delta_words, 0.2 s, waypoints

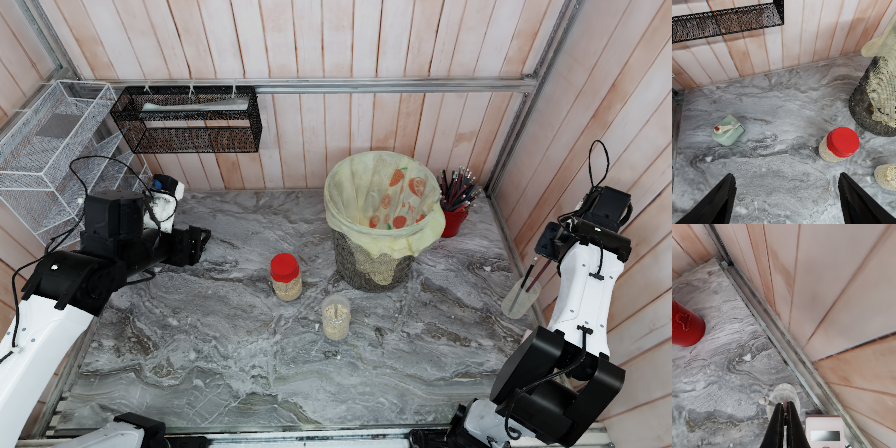R 469 638 459, 34 78 53, 83 1 -56, 5. L -287 551 440, 19 59 78, 97 1 -24, 75. Camera 885, 0 77 64, 100 1 0

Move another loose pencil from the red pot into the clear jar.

R left 2 down 32 near 7 tipaway 1 tipright 1 close 5 L right 0
